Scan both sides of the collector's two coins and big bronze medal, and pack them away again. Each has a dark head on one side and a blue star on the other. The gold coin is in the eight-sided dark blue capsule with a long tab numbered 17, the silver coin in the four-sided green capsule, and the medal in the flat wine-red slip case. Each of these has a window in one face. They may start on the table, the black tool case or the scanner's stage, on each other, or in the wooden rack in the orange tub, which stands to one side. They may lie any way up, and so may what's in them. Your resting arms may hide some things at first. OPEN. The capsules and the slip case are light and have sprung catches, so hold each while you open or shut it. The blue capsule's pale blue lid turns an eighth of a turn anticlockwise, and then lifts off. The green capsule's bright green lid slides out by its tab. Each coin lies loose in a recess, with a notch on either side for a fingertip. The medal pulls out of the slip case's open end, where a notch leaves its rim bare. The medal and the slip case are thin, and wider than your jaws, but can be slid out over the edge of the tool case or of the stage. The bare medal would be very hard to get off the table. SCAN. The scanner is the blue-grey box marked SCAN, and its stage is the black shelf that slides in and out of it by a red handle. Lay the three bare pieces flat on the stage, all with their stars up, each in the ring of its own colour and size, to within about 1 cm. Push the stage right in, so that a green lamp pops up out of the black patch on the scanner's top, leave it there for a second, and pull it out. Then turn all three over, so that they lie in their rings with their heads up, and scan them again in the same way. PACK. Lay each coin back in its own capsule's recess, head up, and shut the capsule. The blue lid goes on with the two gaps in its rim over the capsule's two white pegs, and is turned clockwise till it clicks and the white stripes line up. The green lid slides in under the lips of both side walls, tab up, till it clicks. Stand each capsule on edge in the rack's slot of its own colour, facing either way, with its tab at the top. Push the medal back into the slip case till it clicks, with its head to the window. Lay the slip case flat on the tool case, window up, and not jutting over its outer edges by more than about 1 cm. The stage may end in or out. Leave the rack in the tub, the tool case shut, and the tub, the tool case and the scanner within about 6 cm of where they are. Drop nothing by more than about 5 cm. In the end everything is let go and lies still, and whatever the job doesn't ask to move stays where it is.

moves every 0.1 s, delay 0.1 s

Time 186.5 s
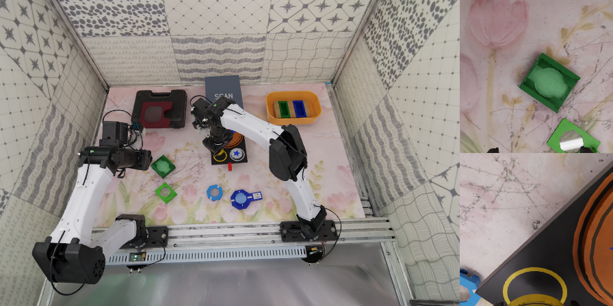C560 R491710371496600502564501577039 L425694354508588547599500483056

R510513495497502495500
R509511497498502496500
R509508497498502496500
R509505497498502496500
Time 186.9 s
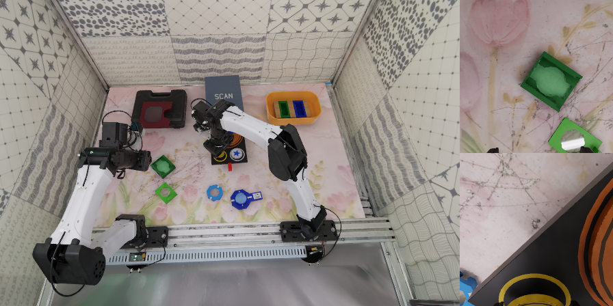C560 R491713370497600502564501577039 L424694354508588547599500483056

R508502497498502496500
R509502497498502496500
R509502496497502496500
R509502496497501496500
R509502496497501496500
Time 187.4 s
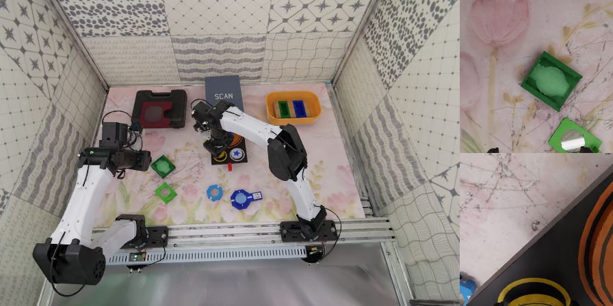C560 R491713370497600502565501576039 L424694354508588547599500483056

R508502497498501496500
R505502498498501497500
R503501499
hold
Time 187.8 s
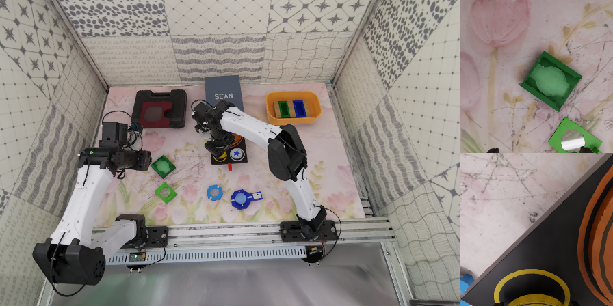C560 R493713369501600500565500576039 L424694354508588547599500483056

hold
R498498502
R498498502
hold
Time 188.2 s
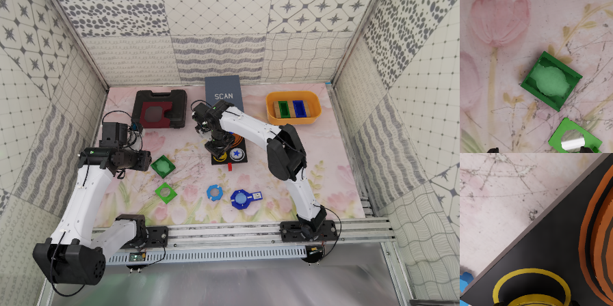C560 R493713369501600500565500576039 L424694354508588547599500483056

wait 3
R498503499
R497506498
R497507498
R499507499
R500506498
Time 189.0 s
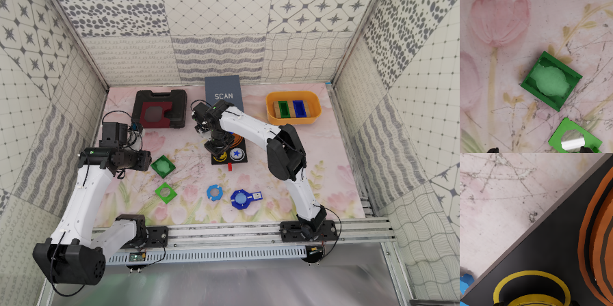C560 R492713370500600500566500575039 L424694354508588547599500483056

R501506498
R501506498
R501506498
R501504498
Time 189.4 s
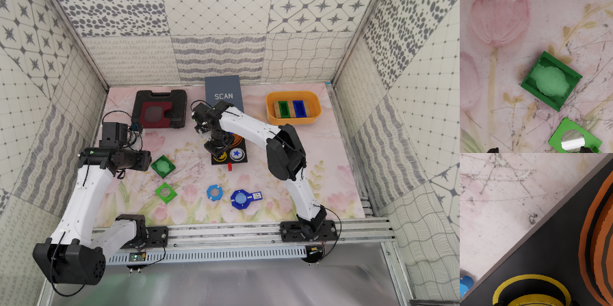C560 R493714369501600500566500575039 L424694354508588547599500483056

R500502499
hold
hold
hold
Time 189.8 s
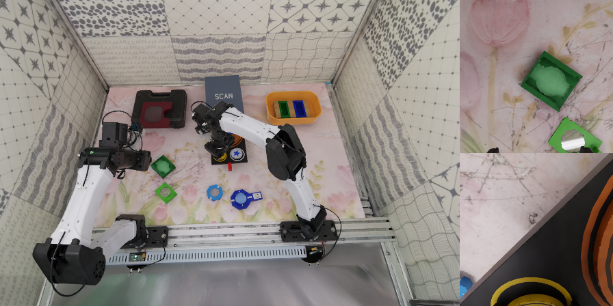C560 R493715369501600500566500575039 L424694354508588547599500483056

R500500499500499500515
R500500499500499500515
R500500499500499500510
hold
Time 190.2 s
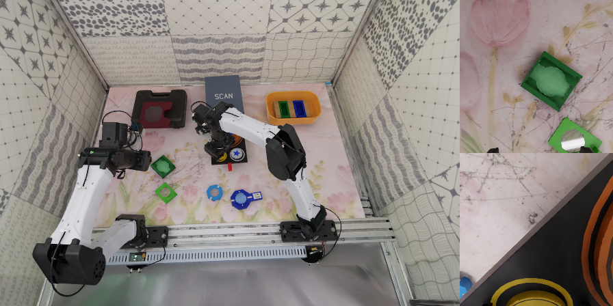C560 R493715369501600499566500575053 L424694354508588547599500483056

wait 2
R501486500
R503473501
R514462502501503501508
R527457503501506500508
R541458501499508499514
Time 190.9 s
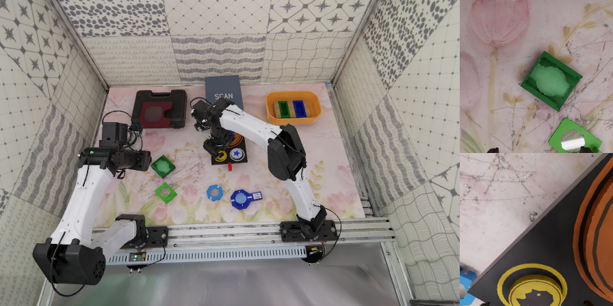C560 R493710369501600500566500575060 L424694354508588547599500483056

R549452502500510500510
R540463502501508501507
R528476498501505501500
R518491496
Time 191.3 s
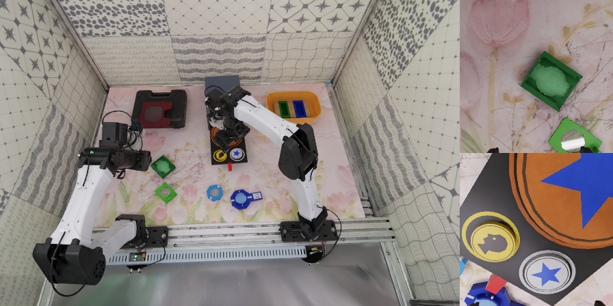C560 R506700372500600500573500568071 L424694354508588547599500483056

R512498497500502500500
R511498499
R509493501502502502500
R506489503504502503500
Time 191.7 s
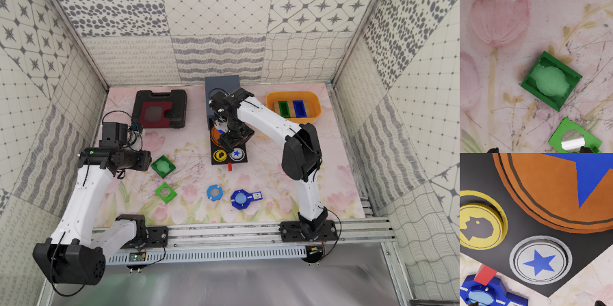C560 R508703369504600496573500568071 L424694354508588547599500483056

R504486505504501503500
R503487503504501503500
R503487503503501503500
R503487503503501503500
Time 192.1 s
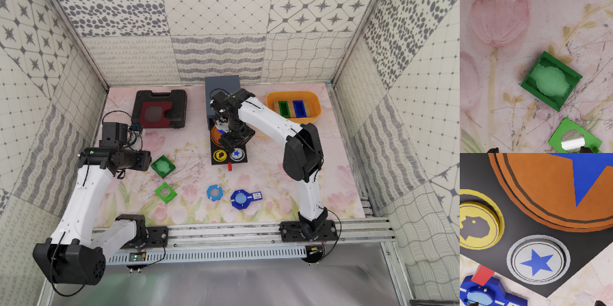C560 R508703370503600497574500568071 L424694354508588547599500483056

R504487503503501502500
R503488502503501502500
R502492501
R501497501
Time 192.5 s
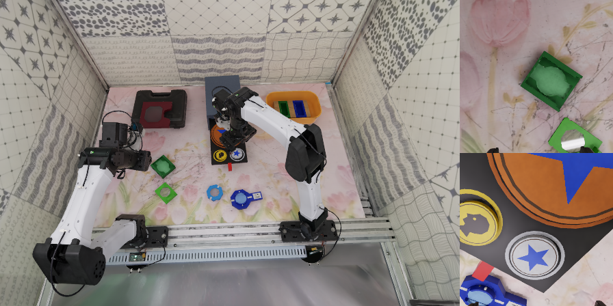C560 R509700370501600500574500567071 L424694354508588547599500483056

hold
hold
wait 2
R495512498
R491523496499499500500
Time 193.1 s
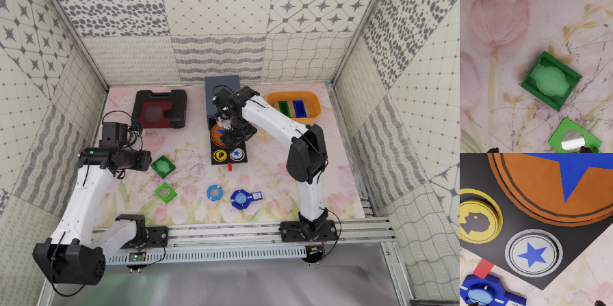C560 R509700371500600500574500567071 L424694354508588547599500483056

R491534496
R491535498499499499500
R490529500
R490525502
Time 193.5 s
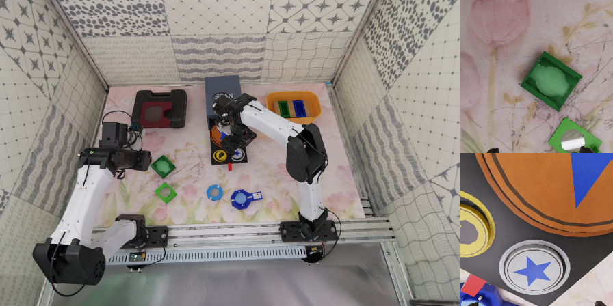C560 R509708370501600500574499567071 L424694354508588547599500483056

R492527501
R494524499
R495523499
R495522499
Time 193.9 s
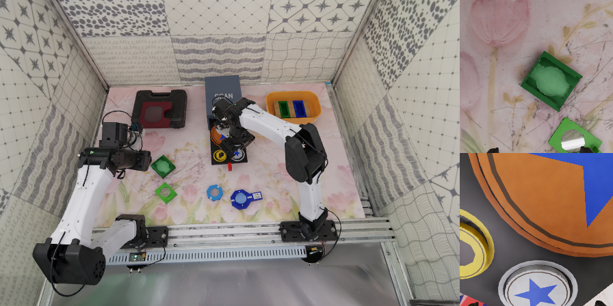C560 R508712371500600501574499567071 L424694354508588547599500483056

R496522498497500498500
R496520498497500498500
R496517497497500498500
R497514497
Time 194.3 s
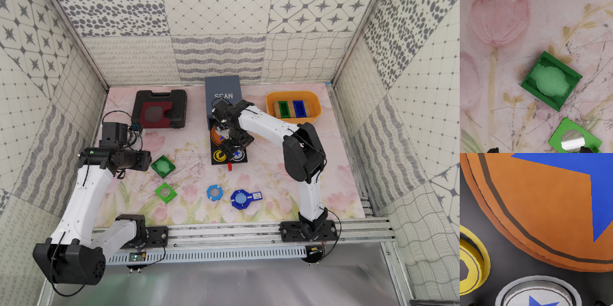C560 R508714371500600500574499567071 L424694354508588547599500483056

R500509498499500499500
R502505500499501500500
R502505500
R500504499
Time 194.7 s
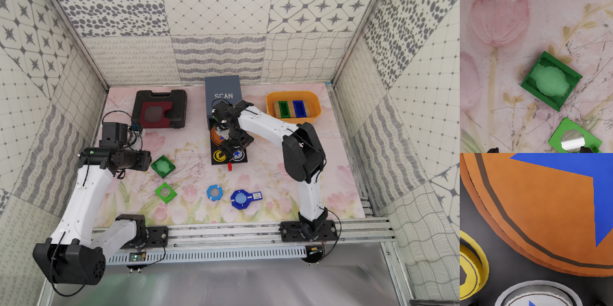C560 R508715371500600500574499567071 L424694354508588547599500483056

R499504498499500500469
R499504498499500500469
R499504498499500500482
R499504498499500500495
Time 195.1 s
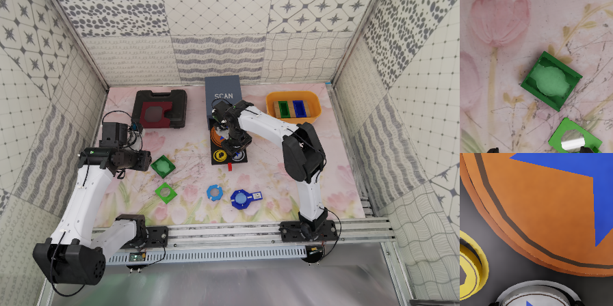C560 R508715371501600500574499567045 L424694354508588547599500483056

R499504498499500500495
R499504498499500500495
R500504499499500500505
R500504499
R500504499
R500503499
R500503499
R500503499
R500504499
R501503500
R500488498 L509497498502504493500
R500473497499501500500 L518494496504508487500
R498468494495505505500 L527491494506511481508
R497466494491510511500 L533487494508514478508
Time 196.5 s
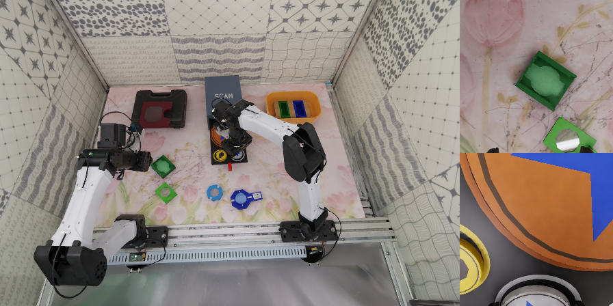C560 R508711371500600500574500567045 L427694352516586548598493481059

R496471488487513514500 L536486495509516476508
R497471485485515516500 L538485496509516475500
R493467484485515518500 L539484496509517475506
R489464483486514520500 L540482496510517475505
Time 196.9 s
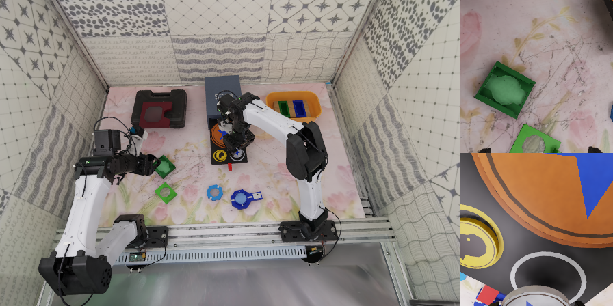C560 R508708368488598486582517555045 L435691351539577550591474469067

R487461483486515521500 L538481496511517475507
R487461482486515521500 L538480495512517474500
R488463481485515521500 L538479494512517474506
R489466480484515520500 L538477494512517474500
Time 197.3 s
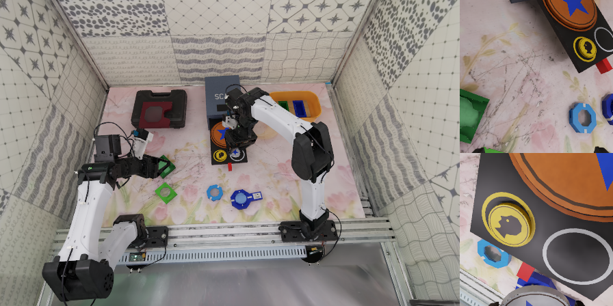C560 R506701365469592477584538539045 L445690349561562549579458455075

R489467481484515520500 L537475494511517473506
R488467482484515520500 L537474494511517473500
R487465483484515521500 L537474493512517473500
R486464485485515522500 L536472492512517473500
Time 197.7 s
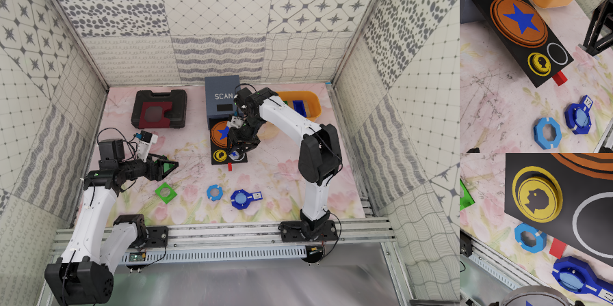C560 R505697360453582468582554519045 L454687348579542544561445443080

R486463486486515523500 L534470492513516473500
R486463486486515523500 L533467493513516473500
R485462487486515523500 L532466492514516473500
R485461489486514523500 L531465493514516473500
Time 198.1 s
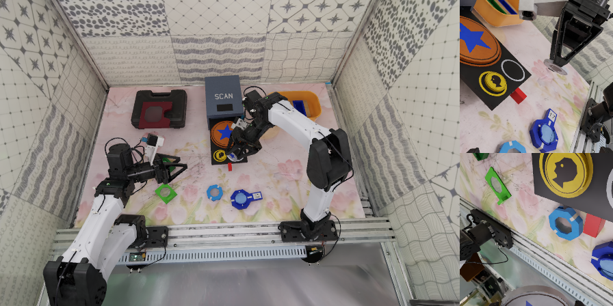C560 R503692355436569466574567497045 L464685345592518535539438432080

R485461490486514523500 L529464493515515473500
R486460491487514524500 L528461492516514473500
R487461492488514523500 L531460492517512476500
R487461494490512521500 L532459491517510480500
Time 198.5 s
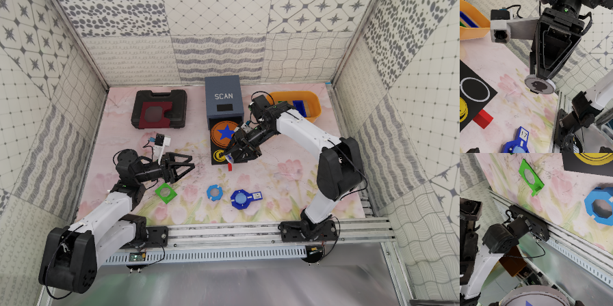C560 R501687350422553468561575475045 L472683345597500524518434427080

R487463497492510519500 L530461492516506483500
R489468501495506516500 L518465495514501487500
R490469499494506516500 L505468499513498490500
R491469497494506516500 L500477503509497493500
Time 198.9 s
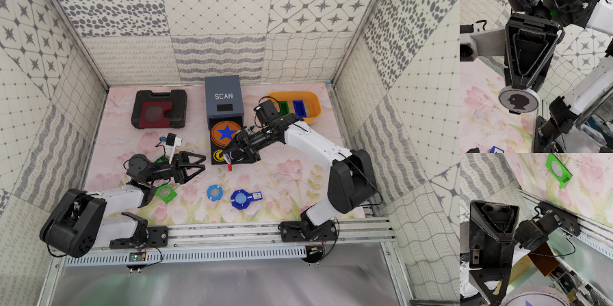C560 R499684348412540473548578460045 L480678343598488517506439421080

R492468494494506516500 L500484502506498495500
R492467498498504514500 L500487502505499497500
R491467499499503514500 L501489501504500498500
R491470498499503514500 L501491501503500498500
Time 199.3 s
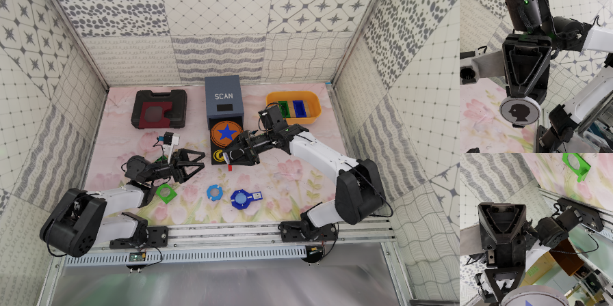C560 R499681348408532478539578451045 L480676344597485518506441420080

R493472495498503513500 L501493500503500498500
R493469495498503514500 L500496500
R493467497500502513500
R494470497502500511500
